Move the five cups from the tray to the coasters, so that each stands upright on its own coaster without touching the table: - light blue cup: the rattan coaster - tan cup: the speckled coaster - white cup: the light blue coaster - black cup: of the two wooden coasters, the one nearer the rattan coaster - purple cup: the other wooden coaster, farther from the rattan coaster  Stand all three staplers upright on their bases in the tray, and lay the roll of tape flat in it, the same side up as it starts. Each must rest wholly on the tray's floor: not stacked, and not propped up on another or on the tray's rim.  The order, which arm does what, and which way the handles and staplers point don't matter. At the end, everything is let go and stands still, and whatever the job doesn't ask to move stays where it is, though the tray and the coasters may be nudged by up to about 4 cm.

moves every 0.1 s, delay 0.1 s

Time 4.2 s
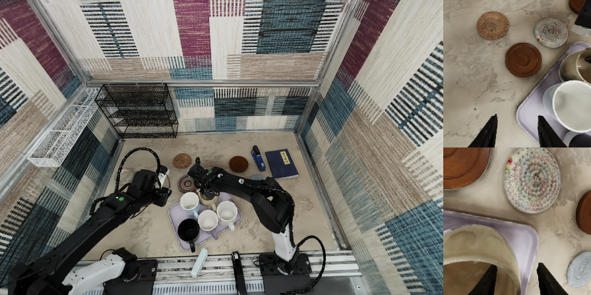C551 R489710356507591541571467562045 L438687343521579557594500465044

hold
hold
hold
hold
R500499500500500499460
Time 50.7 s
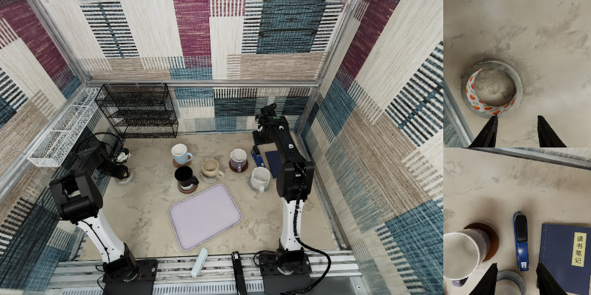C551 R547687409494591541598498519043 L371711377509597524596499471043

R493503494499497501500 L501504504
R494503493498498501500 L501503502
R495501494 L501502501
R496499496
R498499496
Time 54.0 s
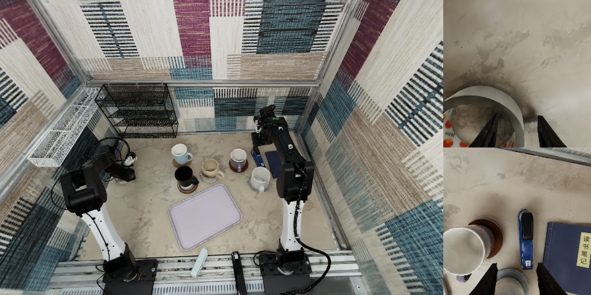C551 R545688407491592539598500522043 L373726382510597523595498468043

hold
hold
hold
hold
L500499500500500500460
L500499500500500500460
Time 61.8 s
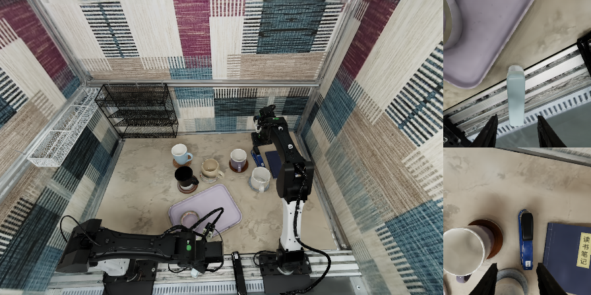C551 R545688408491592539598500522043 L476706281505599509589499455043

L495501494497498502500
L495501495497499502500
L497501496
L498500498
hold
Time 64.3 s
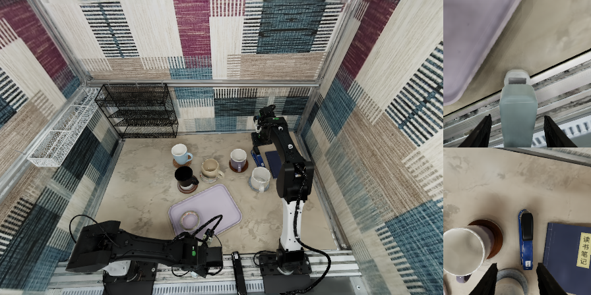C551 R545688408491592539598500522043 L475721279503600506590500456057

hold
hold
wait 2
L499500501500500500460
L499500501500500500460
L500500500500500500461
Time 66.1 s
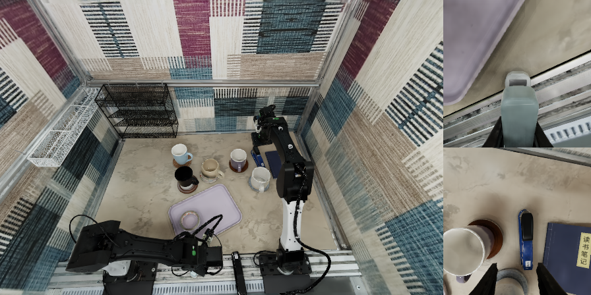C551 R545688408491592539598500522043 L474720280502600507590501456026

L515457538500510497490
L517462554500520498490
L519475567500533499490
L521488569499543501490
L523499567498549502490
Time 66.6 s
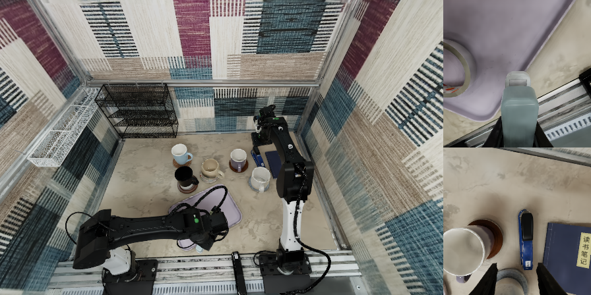C551 R545688408491592539598500522043 L481707302506599508584500445026

L526501567497551500490
L530504566499543497490
L533506566500535495490
L529513549501523494490
L525518534501515494490
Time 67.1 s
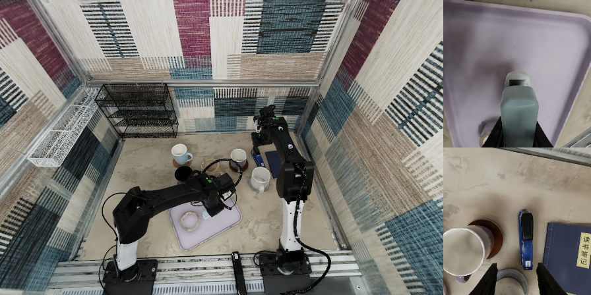C551 R545688408491592539598500522043 L488711330505600506555502416026

L514518513500509496490
L512514504500506497490
L510507499499503497490
L506505496498500498490
L504504495
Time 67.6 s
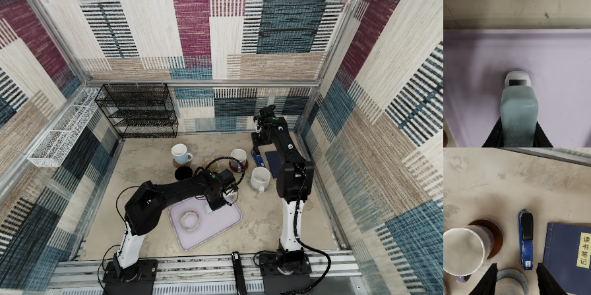C551 R545688408491592539598500522043 L490719339505600506545503411026

L505503495
L506501496
L506501497
L506501497
L506501496
L506500497
L506500497
L505500498
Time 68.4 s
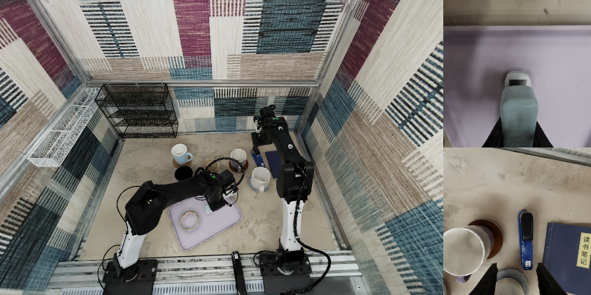C551 R545688408491592539598500522043 L490720338505600504545502411026

L504499499
L503499499
L502499500
hold
hold
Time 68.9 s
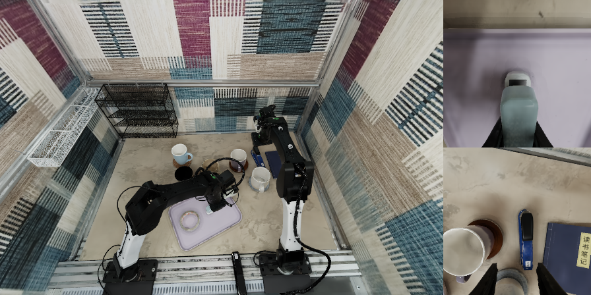C551 R545688408491592539598500522043 L491720337506600503546500411026

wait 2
L501500501500500500519
L500501501500500500519
L500501500500500500517
hold
L498489499
L498477499
L499468492
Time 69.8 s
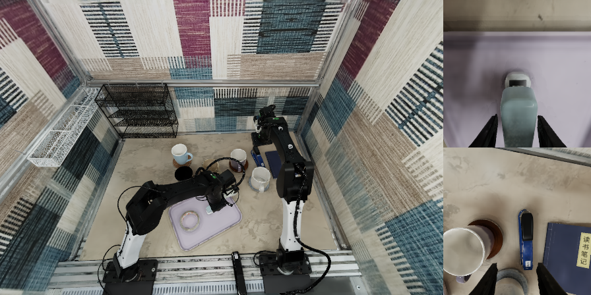C551 R545688408491592539598500522043 L492719338506600503546500411043

L500463485500499500500
L504467462500489501500
L509468445500480500500
L515473431501467500500
L514481425500456500500
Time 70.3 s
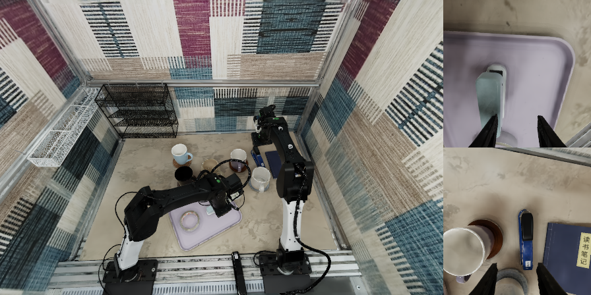C551 R545688408491592539598500522043 L498711326507600503553499415043

L512489427500447501500
L510493431500441502500
L510492434501438502500
L513492435502437502500
L515495439502441502500
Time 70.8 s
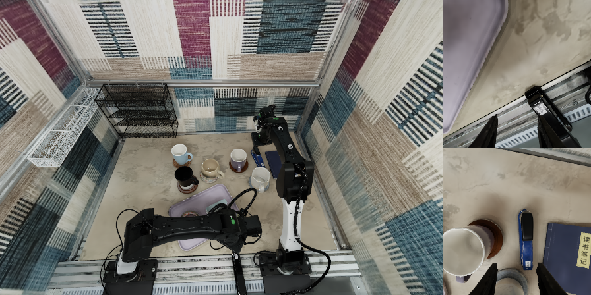C551 R545688408491592539598500522043 L507708295505600503586497449043

L512501443502446504500
L503503458502456506500
L499502472503466506500
L493500491504477505500
L490500503504485505500
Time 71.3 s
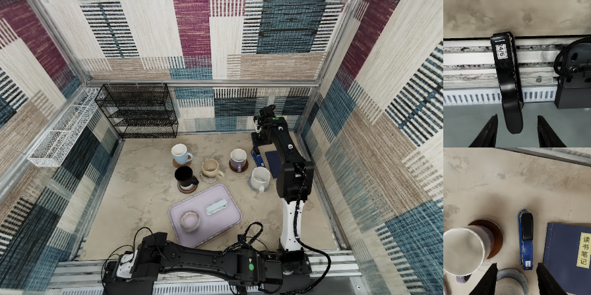C551 R545688408491592539598500522043 L516706267504600503600496503043

L489501510504491505500
L490501511504495504500
L492501511504497504500
L492501511504498504500
L492501509504499503500
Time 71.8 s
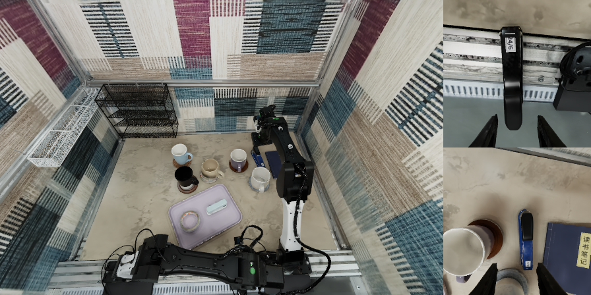C551 R545688408491592539598500522044 L516706266503600504599497512043

L495501507503499502500
L497501503
L497501502
L498501500
hold
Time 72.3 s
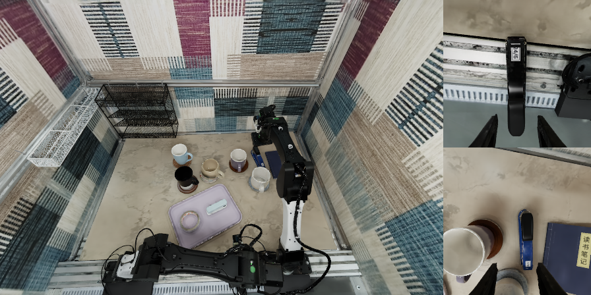C551 R545688408491592539598500522044 L514706269500600507599499513043

hold
hold
hold
hold
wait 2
L499513502500500500514
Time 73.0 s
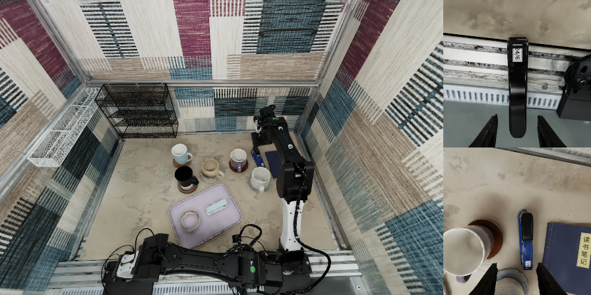C551 R545688408491592539598500522044 L514706269499600507599500514043

L499526504499500500514
L500535505499500500508
L506534505499501497500
L510526502499501495500
L511521500499502496500
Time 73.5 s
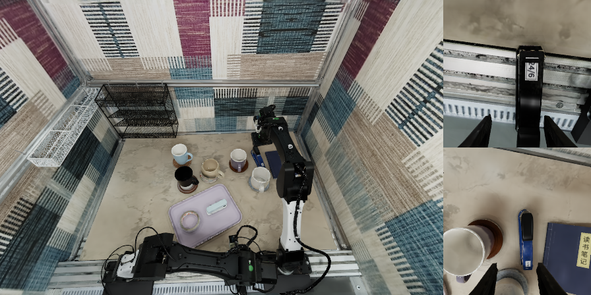C551 R545688408491592539598500522044 L510717271496600508599503515057

L511513499499502496500
L510508499499502497500
L506506499
L505505499
L504505499
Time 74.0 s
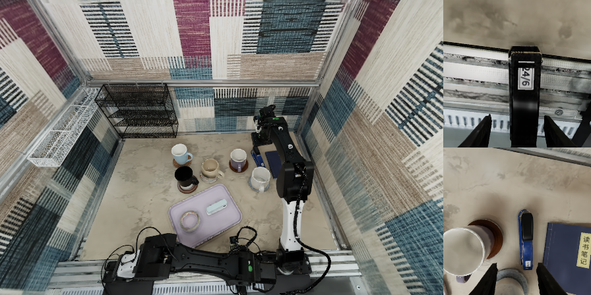C551 R545688408491592539598500522044 L512720271498600508599500515057

L503505499
L503505499
L502504499
L502502499
hold
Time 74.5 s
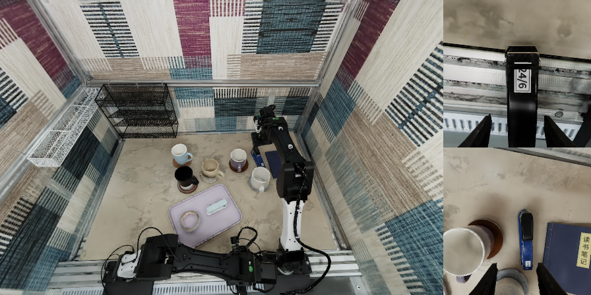C551 R545688408491592539598500522044 L513721270499600508599500514057

hold
hold
L500500499500500500460
L500499500500500500460
L500499500500500500461
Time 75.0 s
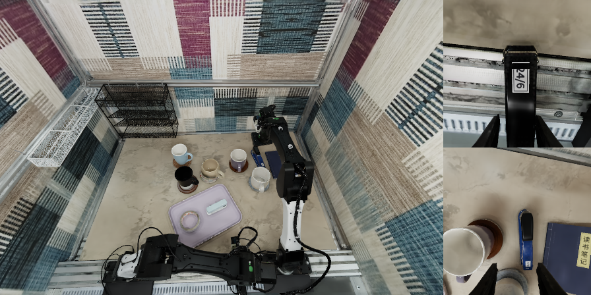C551 R545688408491592539598500522044 L513721270499600507599500513031

L499499500500500500476
L499499500500500500477
L499500500500500500477
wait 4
L501487500
L502475501500500498490
L497468513500504498490
L495462525500508497490
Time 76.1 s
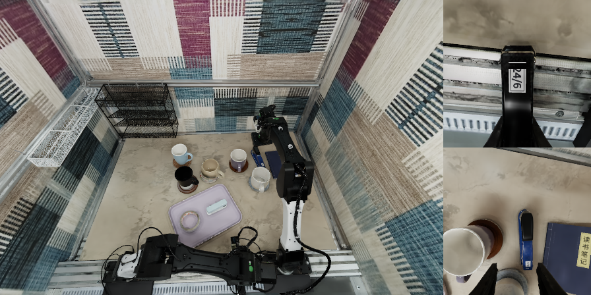C551 R545688408491592539598500522044 L512721271498600507599501513024

L489461545501525496490
L484460559501541495490
L481466561501557495490
L486473558501567494490
L490479553501574493490
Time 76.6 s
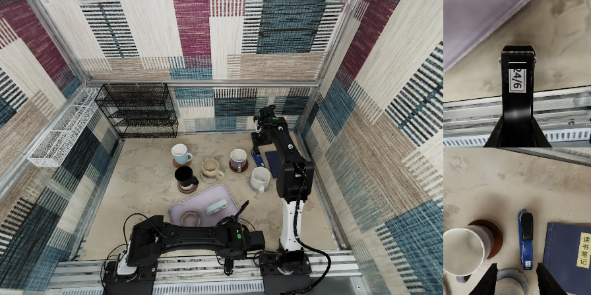C551 R545688408491592539598500522044 L504714291498600506598503479024

L493482552502578492490
L495485556503569490490
L497487561504560489490
L501495553505540488490
L506502541506524489490
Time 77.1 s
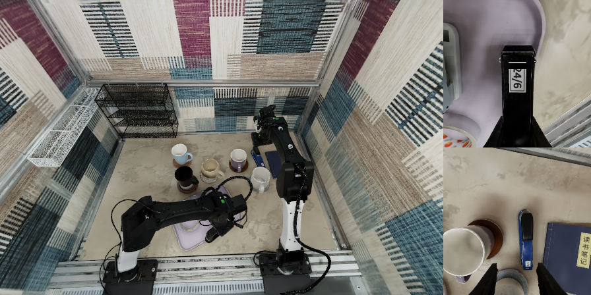C551 R545688408491592539598500522044 L496715311501600501561500421024

L508508521505514492490
L510509507504510494490
L508507502502505497490
L504506500501501499490
L506502501
